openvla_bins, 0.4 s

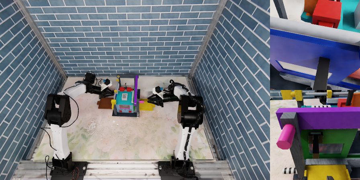R 98 67 886, -96 13 25, 5 -78 62, 24. L -170 26 964, 86 22 46, 17 73 -66, 17. Camera 875, -2 -63 -78

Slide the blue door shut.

128 128 128 128 128 128 63 127 147 112 128 128 128 44
